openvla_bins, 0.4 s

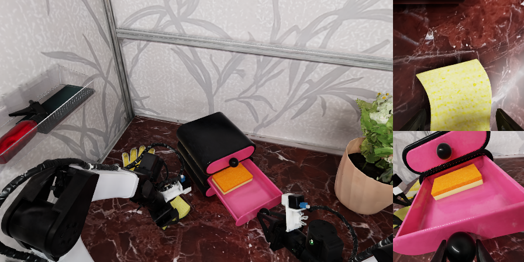R 195 241 739, -50 -35 79, 85 -3 53, 31. L -83 252 824, 39 54 75, 48 57 -66, 74. Camera 760, 0 -75 -66

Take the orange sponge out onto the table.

128 128 128 128 128 128 0 145 93 71 129 128 128 203
